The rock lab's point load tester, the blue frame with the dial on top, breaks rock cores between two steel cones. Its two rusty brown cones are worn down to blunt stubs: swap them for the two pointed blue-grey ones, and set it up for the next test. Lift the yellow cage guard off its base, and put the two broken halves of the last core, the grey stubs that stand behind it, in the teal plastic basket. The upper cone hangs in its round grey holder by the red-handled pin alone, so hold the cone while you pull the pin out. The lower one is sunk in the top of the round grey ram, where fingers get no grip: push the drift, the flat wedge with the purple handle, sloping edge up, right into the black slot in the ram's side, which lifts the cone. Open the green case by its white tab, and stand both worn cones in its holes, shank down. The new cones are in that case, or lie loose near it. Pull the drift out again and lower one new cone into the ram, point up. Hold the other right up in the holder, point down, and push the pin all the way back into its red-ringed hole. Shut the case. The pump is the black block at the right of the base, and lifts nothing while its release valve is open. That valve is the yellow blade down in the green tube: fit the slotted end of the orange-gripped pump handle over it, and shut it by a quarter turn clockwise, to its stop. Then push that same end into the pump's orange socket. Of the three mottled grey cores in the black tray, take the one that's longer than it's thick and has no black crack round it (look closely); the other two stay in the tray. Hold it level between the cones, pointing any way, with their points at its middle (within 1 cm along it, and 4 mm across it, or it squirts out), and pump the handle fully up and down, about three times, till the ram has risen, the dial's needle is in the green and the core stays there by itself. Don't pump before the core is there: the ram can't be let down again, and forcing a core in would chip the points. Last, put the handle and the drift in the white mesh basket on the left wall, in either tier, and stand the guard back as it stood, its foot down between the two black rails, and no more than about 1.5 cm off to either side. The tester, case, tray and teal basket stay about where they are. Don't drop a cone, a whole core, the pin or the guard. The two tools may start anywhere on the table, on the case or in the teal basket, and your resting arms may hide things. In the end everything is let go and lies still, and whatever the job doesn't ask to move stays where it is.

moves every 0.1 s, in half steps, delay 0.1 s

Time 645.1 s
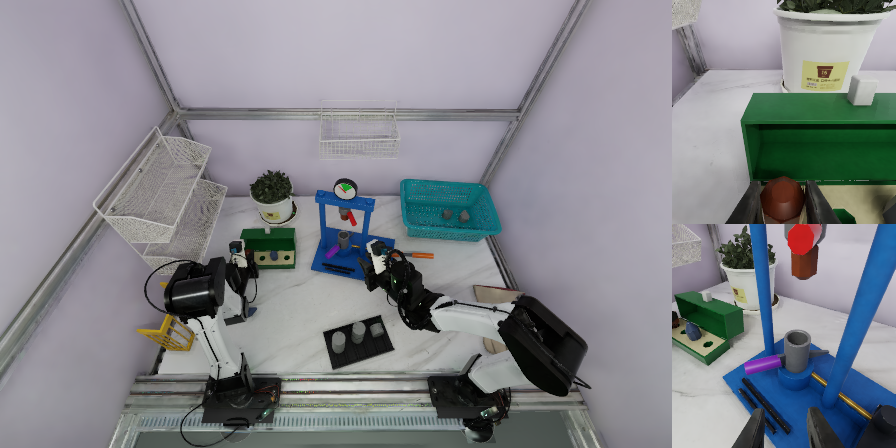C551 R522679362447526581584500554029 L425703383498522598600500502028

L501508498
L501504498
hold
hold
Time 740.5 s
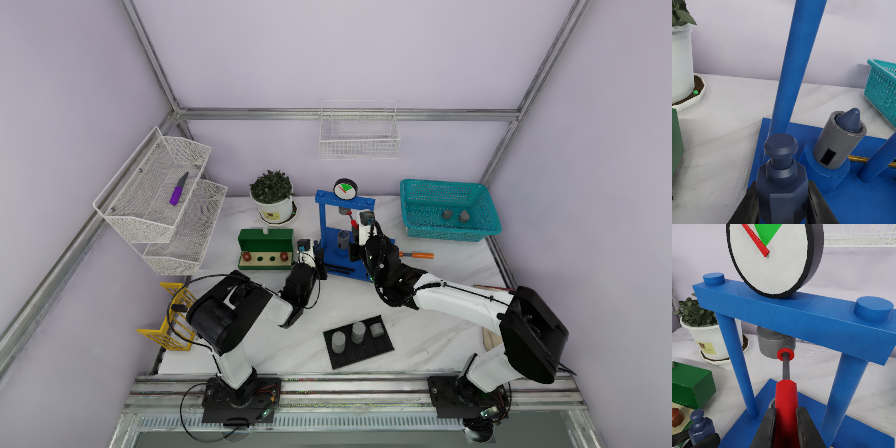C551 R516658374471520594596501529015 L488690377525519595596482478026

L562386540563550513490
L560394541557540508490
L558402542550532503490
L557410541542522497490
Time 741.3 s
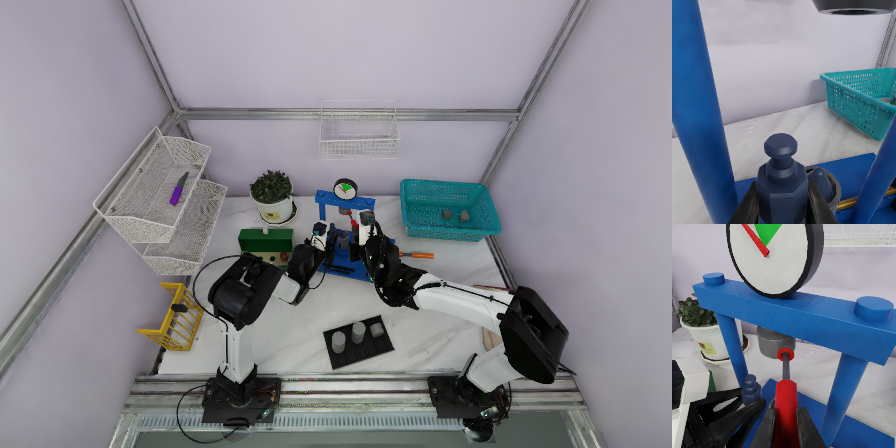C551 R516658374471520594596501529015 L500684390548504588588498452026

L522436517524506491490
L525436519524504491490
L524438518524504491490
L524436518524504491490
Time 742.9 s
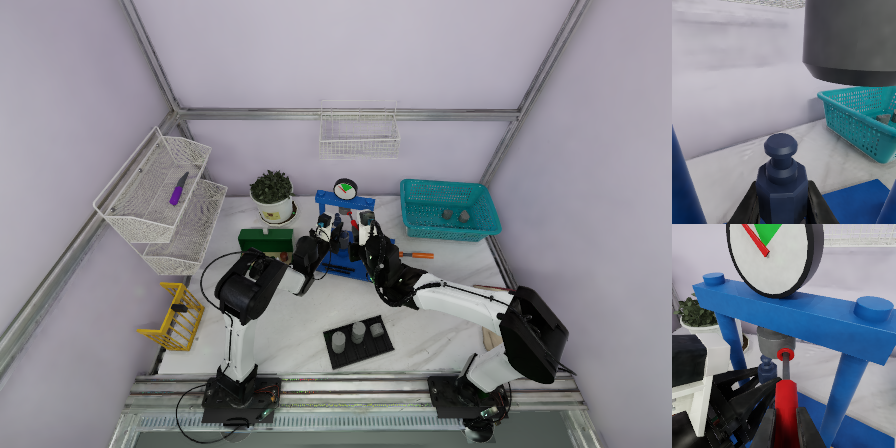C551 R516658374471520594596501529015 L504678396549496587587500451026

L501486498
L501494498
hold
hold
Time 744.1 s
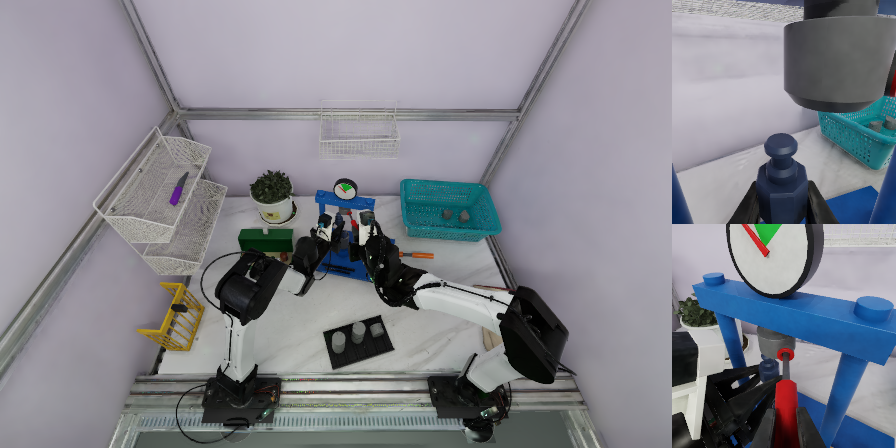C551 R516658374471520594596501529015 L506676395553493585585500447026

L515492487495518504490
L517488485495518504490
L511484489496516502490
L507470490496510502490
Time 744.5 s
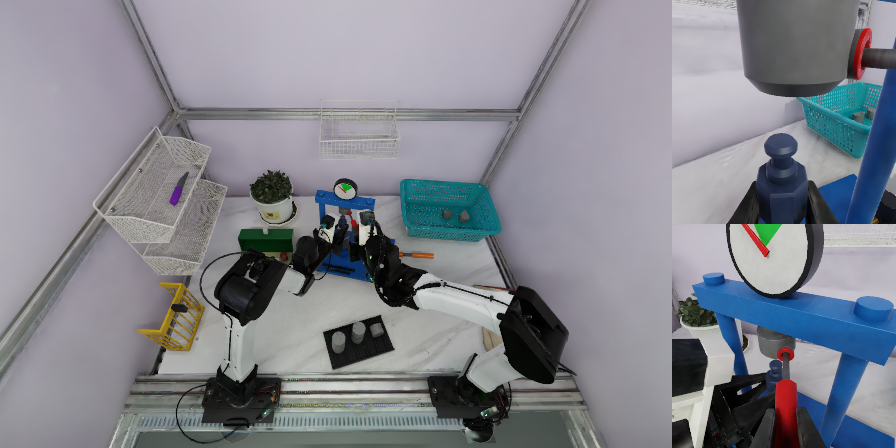C551 R516658374471520594596501529015 L509677393559496580580500441026

L502462494494506505490
L498464496495504504490
L497472498
L496488499
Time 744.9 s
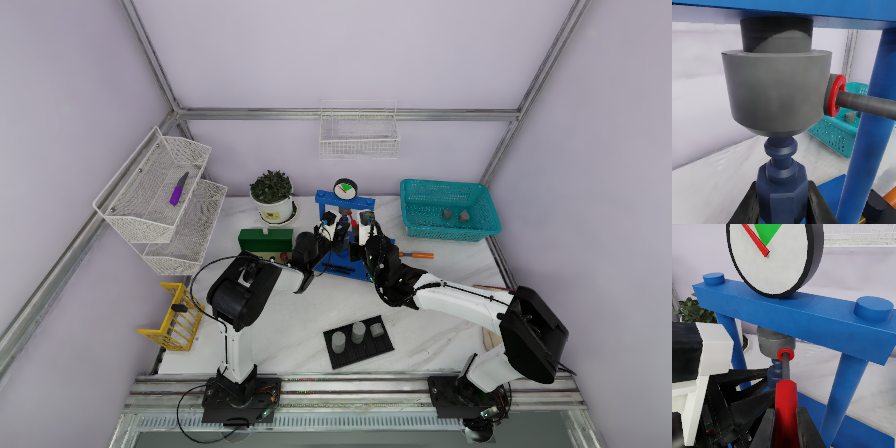C551 R516658374471520594596501529015 L510673392562498579579500438026

L496502499
L496498499
L496494499
L494492501
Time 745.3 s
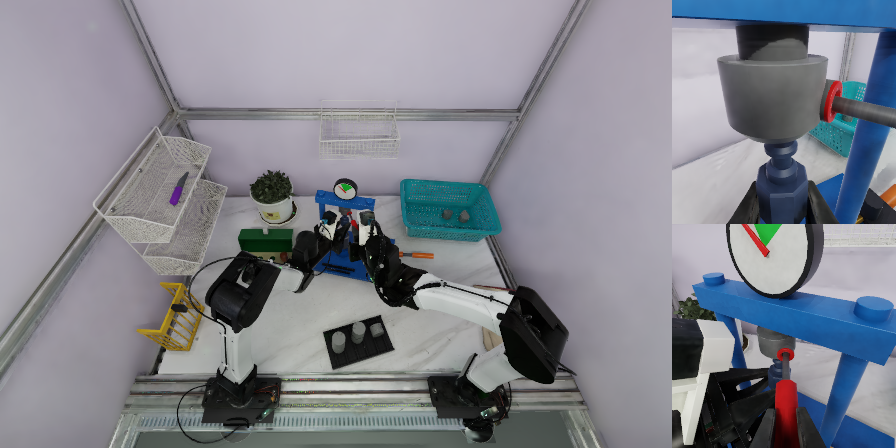C551 R516658374471520594596501529015 L510673392563500578578500437026

L494488501
L494490501
L496494502
hold
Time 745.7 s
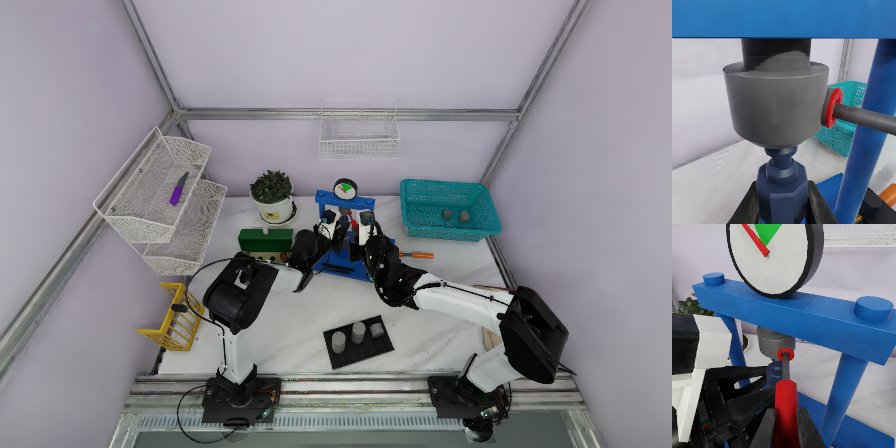C551 R516658374471520594596501529015 L510672392563500578578500437026

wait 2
L500494500501500498490
L500488500504500495490
L500480503506500495490
L499472504509500492490
L499464504512498491490
L499460504513498490490
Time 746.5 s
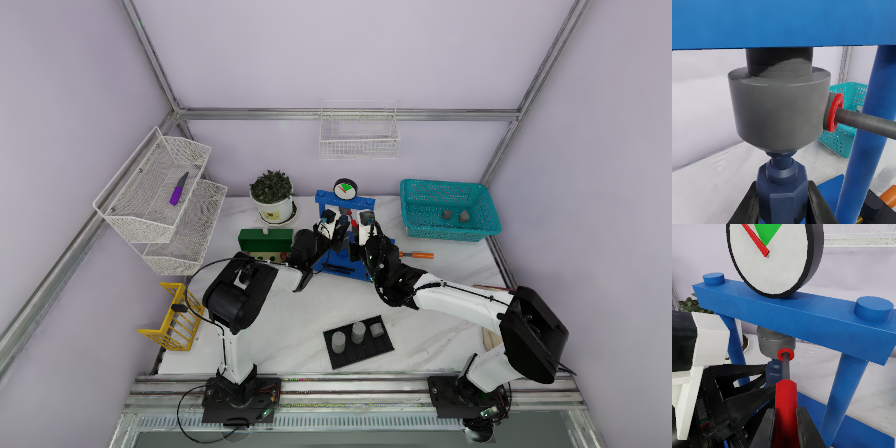C551 R516658374471520594596501529015 L510671392563499578578500437026

L499462502511500489490
L499464502511500489490
L497462500511500489490
L497460498514500488490
L500452497515500487490
L504444498518500483490
L506440499519500485490
L506434499521500483490
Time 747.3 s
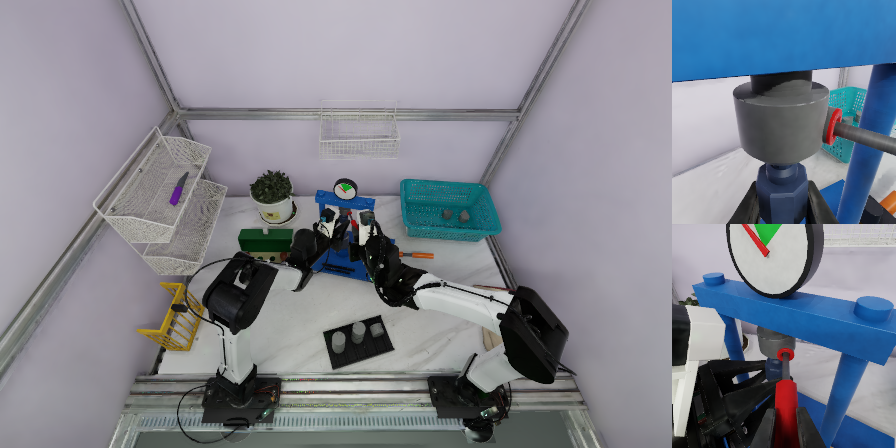C551 R516658374471520594596501529015 L510670392563497578578500437026

L504438498519500485490
L504442498519500485490
L504440498519500485490
L506438499519500485490
L506438499519500485490
L506438499519500485490
L504438498519500485490
L504438498519500485490
L503438500519500485490
L502440501521500486490
L500440500521500486490
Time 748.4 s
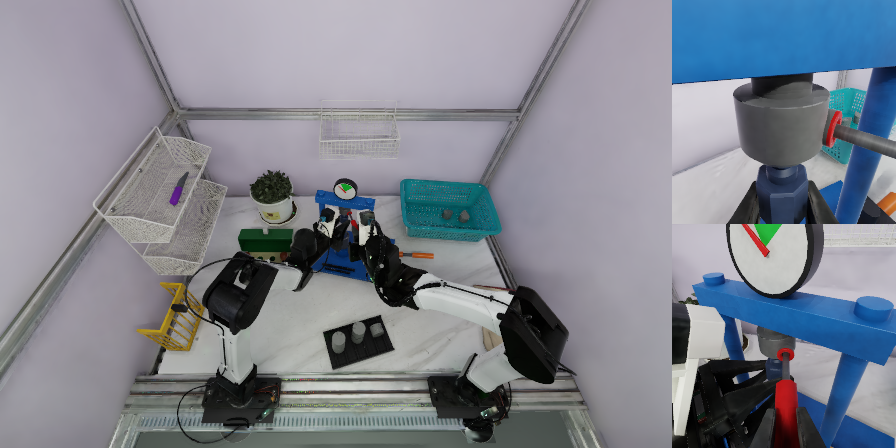C551 R516658374471520594596501529015 L510669392563496578578499437026

L498452499519500489490
L498480496509500494490
L498478496509500494490
L498478496509500494490
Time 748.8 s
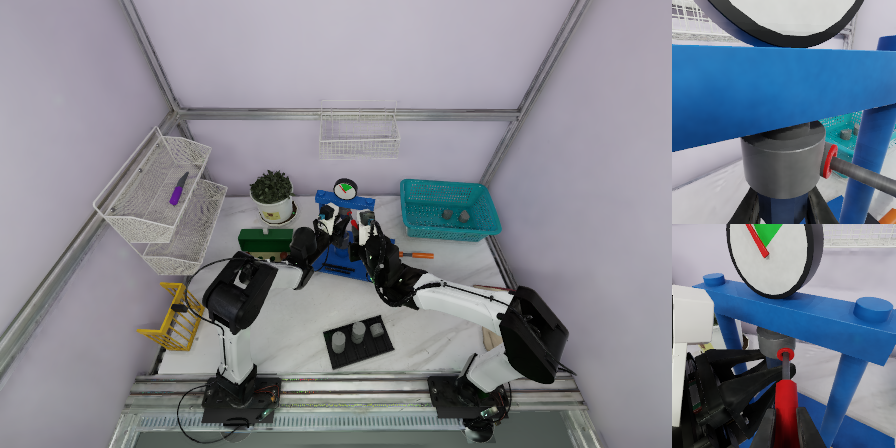C551 R516657374471520594596501529015 L510665393563491577578499437026

L498478496509500494490
L498478496509500494490
L498478496509500494490
L498478496509500494490
L498478496509500494490
L498478496511500496490
L498478496511500496490
L498478496511500496490
L498478496509500494490
L498476496509500494490
L498476496509500494490
L498476496509500494490
R499498512 L498476496511500496490
R497498523 L498476496509500494490
R494498521 L498476496509500494490
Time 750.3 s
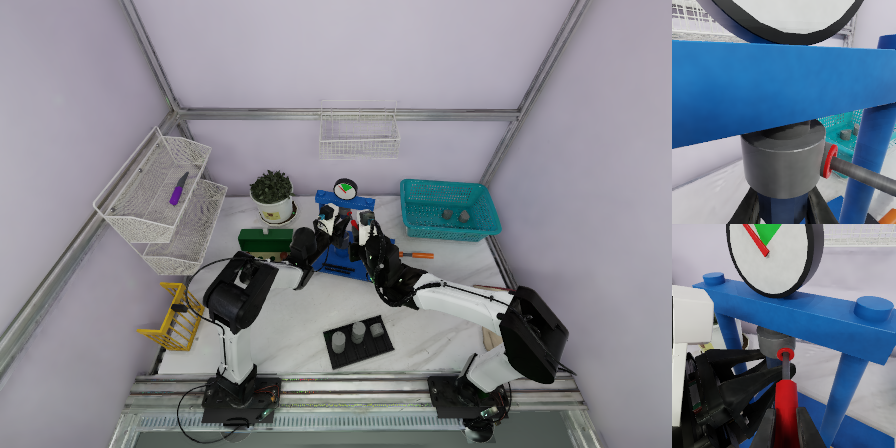C551 R516658374471520594596501529015 L510666393563491577578499437026

R492498524 L498476496511500496490
R492498524 L498476496511500496490
R492498527 L498476496511500496490
R492498527 L498476496511500496490
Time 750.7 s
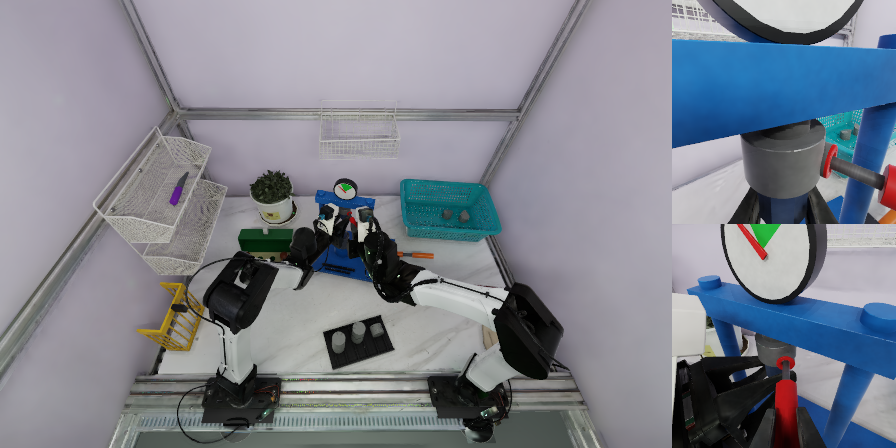C551 R515658377471520594596502529015 L510666393563491577578499437026

R492498524 L498476496511500496490
R492498524 L498476496511500496490
R494498521 L498476496509500494490
R495500516 L498476496509500494490
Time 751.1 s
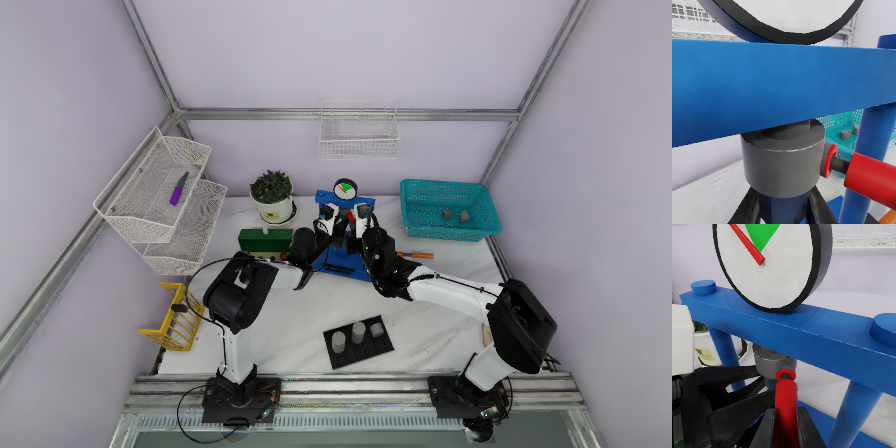C551 R514657379471520594596502529015 L510666393563491577578499437026

R497498510 L498476496509500494490
R498498509 L498476496509500494490
R498500509 L498476496509500494490
R497498508 L498476496509500494490
R498498506 L500476497509500494490
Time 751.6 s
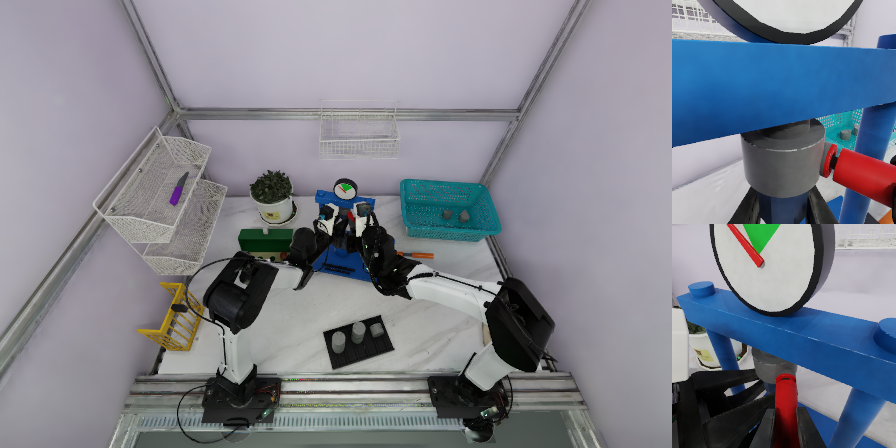C551 R514657380471520593596502530015 L510666393563491577578499437026

R499500504 L498476496509500494490
L498476496509500494490
L498476496509500494490
L500476497509500494490
L500476497509500494490
L500476497509500494490
L500476497511500496490
L498488499504500498490
L500500500500500500490
L500500500500500500517
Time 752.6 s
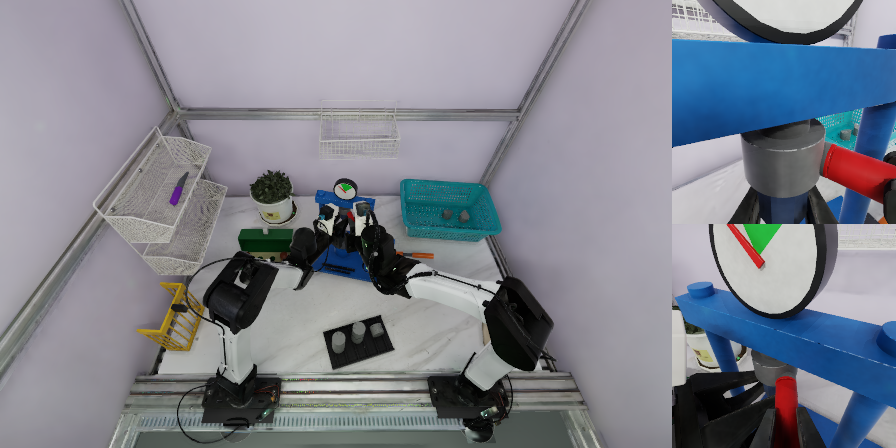C551 R514657381471520593596501530015 L510666393563491577578499437026

L500500500500500500517
L500506500496500502513
L506526502491502506500
L506526502491502506500
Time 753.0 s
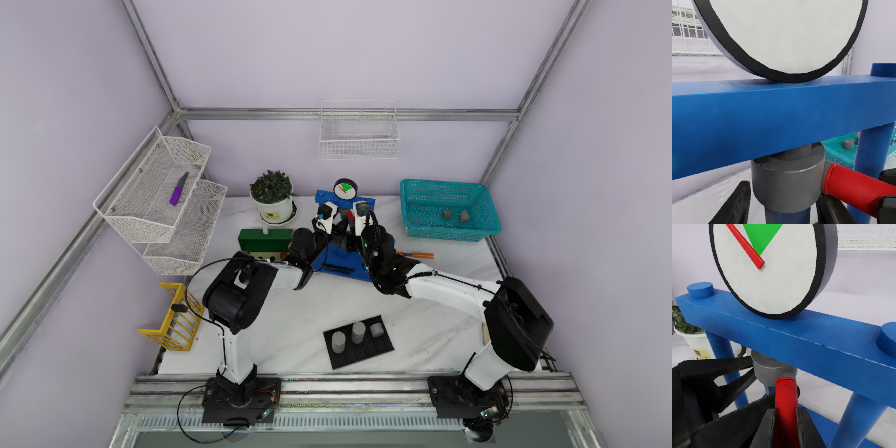C551 R514657381471520593596501530015 L509662393561486578579500438041

L504526501491502506500
L493534492491502506500
L483544482491502506500
R500500503500502500517 L473556467491502506500
R500500503500502500517 L464568458488500506500
R508476483505500504514 L453562449484496508500
R512448459508498509500 L447556444480492510500
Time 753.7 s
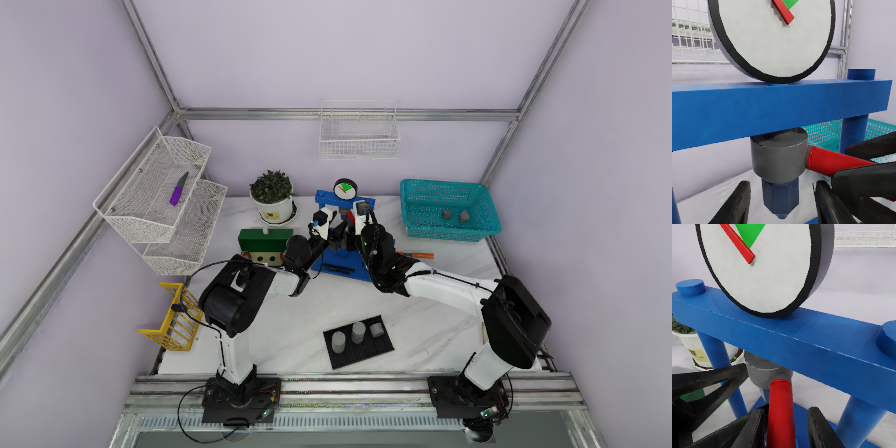C551 R514658382472521594596501528030 L506662387562482577578501437041

R513436450510498510500 L448548453478490509500
R517440442508498509500 L436558461467484513500
R515462441505498506500 L428588470454478518500
R516490447 L427610477445476523500
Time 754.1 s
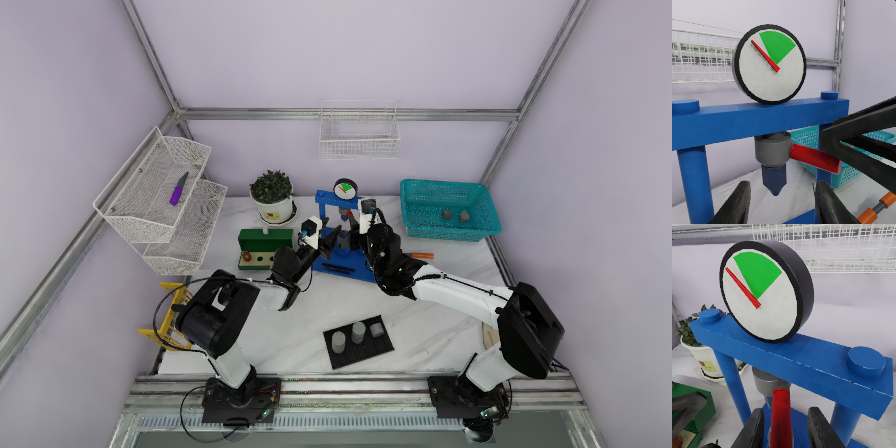C551 R516650378470515594596504529030 L500655376560478577579500438041

R526504457496494492500 L419624484436474524500
R538506464494490485500 L413636489428472528500
R533500470496490489500 L430642496434476527500
R523498477498492493500 L455642503441484525500
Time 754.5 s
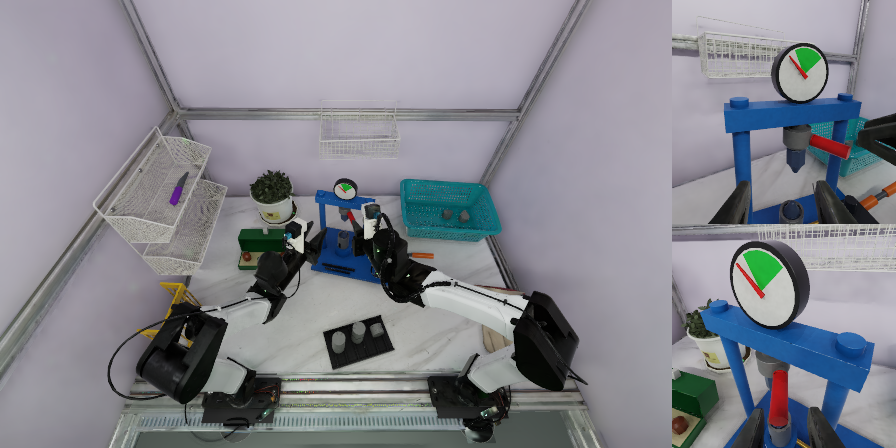C551 R519650374469518593595502532030 L489652371552486584584496447041

R507502480498494496500 L478648509447490523500
R502510481496494495500 L483646509450492522500
R510508480498494493500 L470634502451488521500
R532512482494486485500 L438628498443482522495
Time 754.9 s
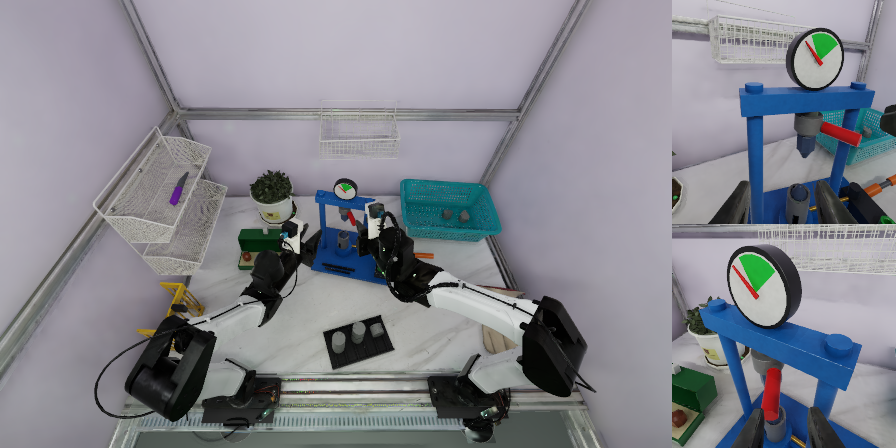C551 R520650373467519593594500533030 L487654371551492586586495449041

R553510487494478478500 L413614491438476525495
R554506491494478478500 L414588487443478522500
R554514489492472474505 L416582488441478521500
R552526485489466471505 L414586497437478523500
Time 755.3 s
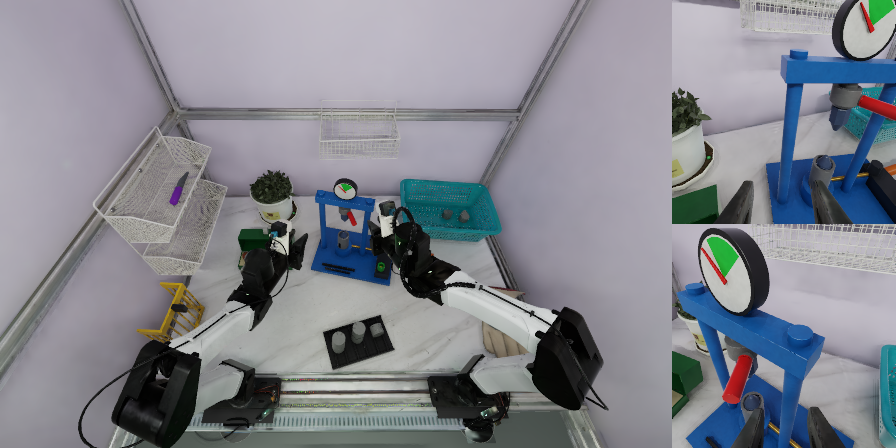C551 R528650374465523591593494537030 L476660370542507591591493458037

R543532483489466471500 L423586499440480519500
R553536483489466471500 L430594499437482520500
R553536480488462470500 L436606501434486520500
R547534478488464473500 L440606502438486518500
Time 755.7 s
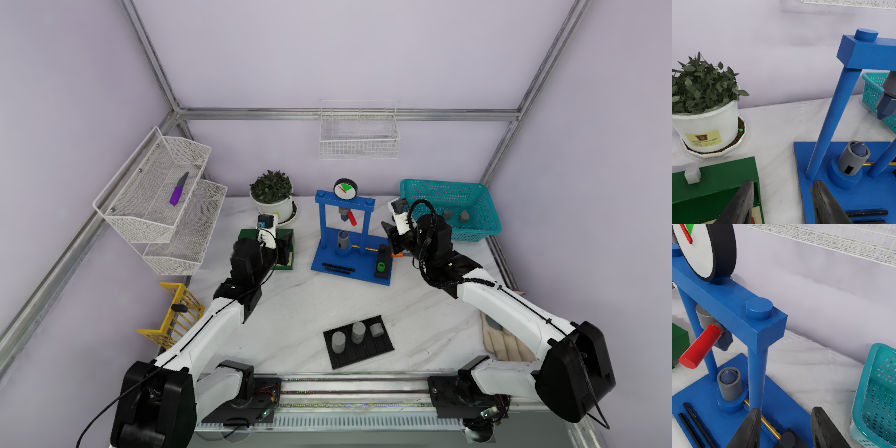C551 R540654376458534585586484549034 L463662373529525592596492472037

R546544482485466473500 L438604505438486518500
R537548485484464475500 L439598504439486517500
R536550492483464477500 L436586509439484517500
R548546497485464476505 L436580514442484516500
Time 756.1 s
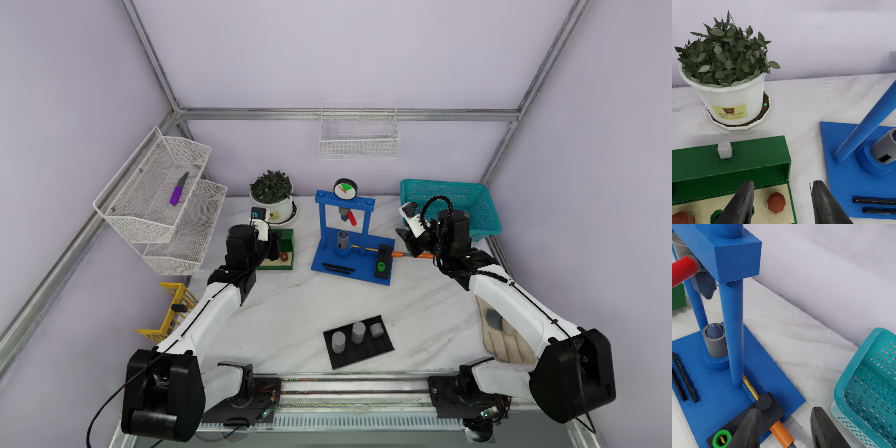C551 R552661376454546576577477560034 L454667378519543588598492482037

R553544493484462475505 L437582517441482515500
R555538487485460476500 L437586517439480517500
R553534483488458476500 L444596517443482515500
R554538479487458475500 L453600519446484514500
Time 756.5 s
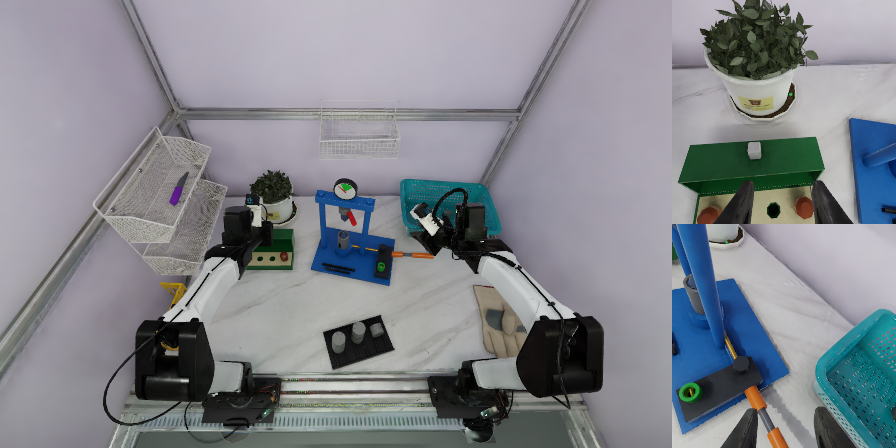C551 R564668379453558566566474570039 L446670386509556582600495492037

R549540475485458476500 L459604514450486512500
R552544472484458475500 L469604514457490510500
R553548467483456477500 L477602513467494507500
R536540467485462481500 L483590502471496505500
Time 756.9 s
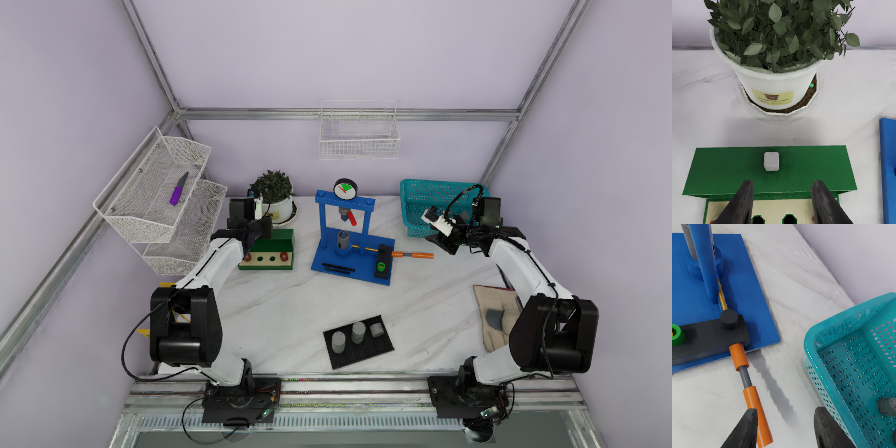C551 R576673380452568556551470581039 L442678394503566575600498499037

R532544462483460479500 L485570493476498505500
R527544458481460478500 L486548489481498505500
R518534463485466483500 L485536486484498505500
R516540462483470482500 L487538485482498504500
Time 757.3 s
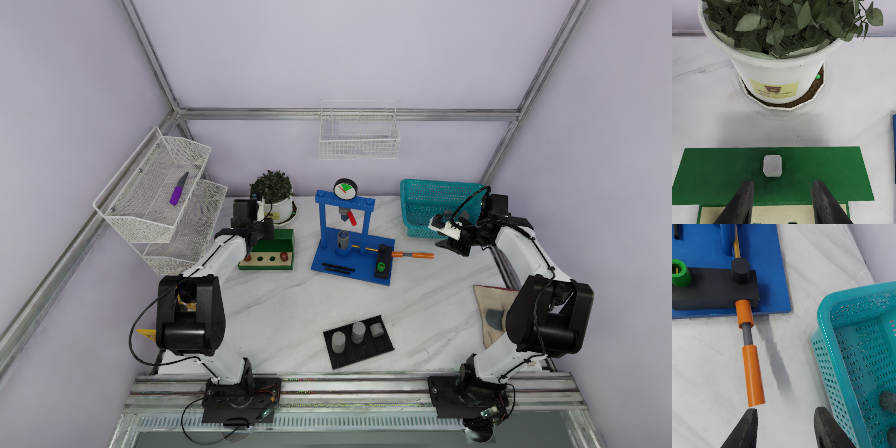C551 R584680378453577544534470589039 L442683396502568573600498499037

R510540460483470482500 L488542483481498505500
R509540462483472482500 L488542483479498504500
R506530466487482487500 L489542481479498504500
R497526475488488493500 L493536480482500504500
